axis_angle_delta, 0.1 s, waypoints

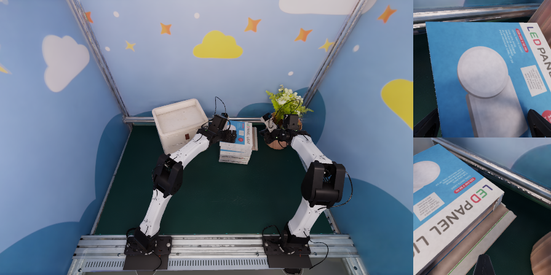R 506 -256 201, 64 46 -61, 59 -81 1, 0. L 507 -70 183, 59 -50 -63, -42 -86 29, 93. Camera -127 59 897, 65 -1 -76, 0 -100 1

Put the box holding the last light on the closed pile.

right position: -3.5 -1.5 -1.0; rotation: 0.15 0.89 -0.43 1.3
left position: -0.8 -0.4 -0.4; rotation: 0.69 0.64 -0.35 2.4; gripper: 9.3
